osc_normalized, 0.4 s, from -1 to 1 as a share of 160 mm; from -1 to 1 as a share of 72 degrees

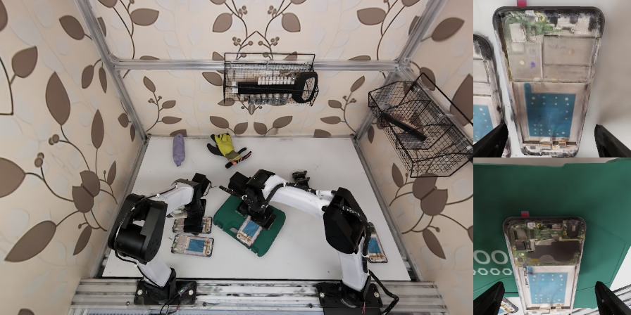R 229 0 85, -2 -2 -100, -58 -81 2, 91. L 249 229 23, -1 1 -100, 100 -3 -1, 86. Camera -135 62 899, 63 1 -77, 1 -100 -1

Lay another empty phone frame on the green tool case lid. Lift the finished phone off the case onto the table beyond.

[-0.012, 0.004, -0.067, 0.000, 0.000, 0.000, -0.88, -0.006, 0.000, -0.023, 0.000, 0.000, 0.000, -0.77]
